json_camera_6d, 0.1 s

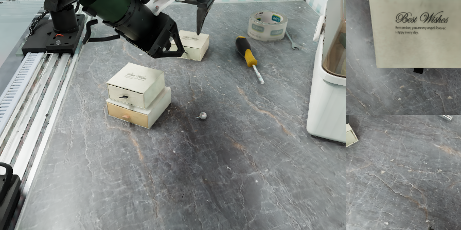R -4 -125 579, 56 27 79, 63 49 -61, 28. L 11 -202 696, -5 77 63, 94 25 -24, 91. Camera 388, -1 -77 -64
{"right": {"position": [-0.004, -0.125, 0.579], "rotation": [0.547, -0.830, -0.106, 0.626, 0.490, -0.607], "gripper": 0.028}, "left": {"position": [0.011, -0.202, 0.696], "rotation": [0.344, -0.584, 0.735, 0.938, 0.253, -0.238], "gripper": 0.091}}

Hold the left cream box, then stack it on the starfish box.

{"right": {"position": [-0.009, -0.143, 0.595], "rotation": [0.568, -0.803, -0.182, 0.534, 0.528, -0.660], "gripper": 0.028}, "left": {"position": [0.023, -0.221, 0.715], "rotation": [0.364, -0.595, 0.717, 0.931, 0.243, -0.271], "gripper": 0.092}}
